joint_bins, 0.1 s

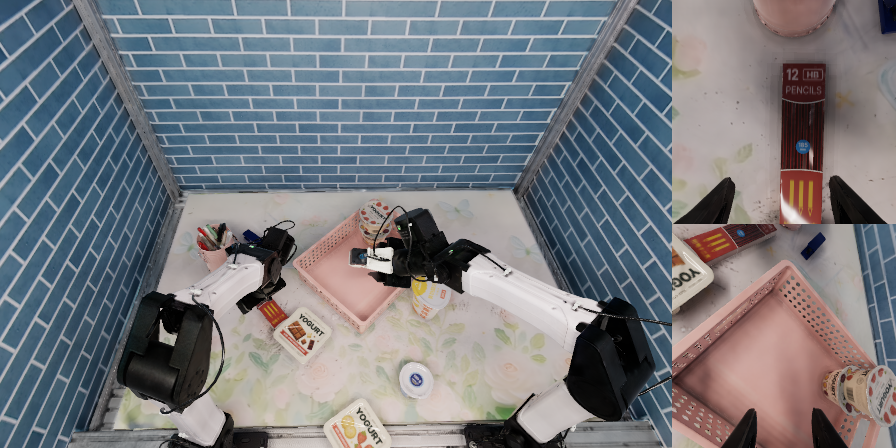R joints 37 91 71 -27 -9 -54, 341 -29 177, 44 51 -74, 88 -9 46, 38. L joints -19 95 62 -47 -23 -58, 327 260 77, 28 31 -91, 66 -75 -6, 70. Camera -115 77 874, 64 -2 -77, -2 -100 1

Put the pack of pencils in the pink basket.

145 125 115 138 140 120 102 128 128 128 128 128 128 193
